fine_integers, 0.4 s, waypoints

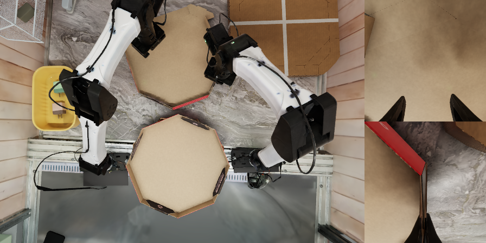R 314 -146 46, -3 2 -100, -45 -89 0, 5. L 433 97 65, 3 0 -100, 72 -70 2, 58. Camera 139 -13 739, 2 0 -100, -3 -100 0
31391,-14600,4601,-30462,7234,579,537,43339,9663,6486,28836,12168,366,5846

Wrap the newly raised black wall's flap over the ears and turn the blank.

37439,-14295,4370,-31521,1411,66,0,42037,9975,8155,29036,12102,-123,5964
